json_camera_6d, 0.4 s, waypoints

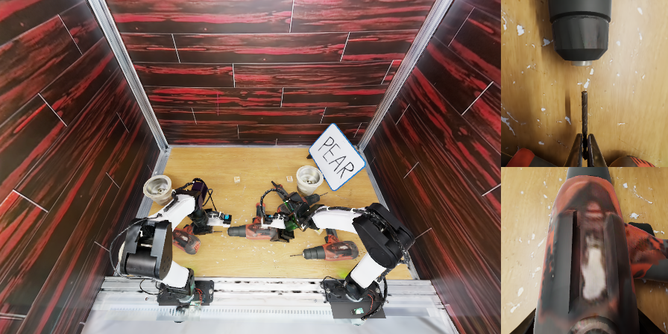R 92 274 894, -64 50 59, -2 -78 63, 68. L -169 267 884, 22 67 71, 0 73 -68, 4. Camera 897, -1 -63 -78
{"right": {"position": [0.092, 0.274, 0.894], "rotation": [-0.772, -0.387, -0.504, -0.022, -0.776, 0.630], "gripper": 0.068}, "left": {"position": [-0.169, 0.267, 0.884], "rotation": [0.975, -0.150, -0.164, -0.003, 0.730, -0.683], "gripper": 0.004}}

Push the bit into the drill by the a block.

{"right": {"position": [0.092, 0.274, 0.895], "rotation": [-0.770, -0.387, -0.507, -0.024, -0.777, 0.629], "gripper": 0.027}, "left": {"position": [-0.166, 0.272, 0.891], "rotation": [0.974, -0.168, -0.154, 0.016, 0.724, -0.689], "gripper": 0.000}}
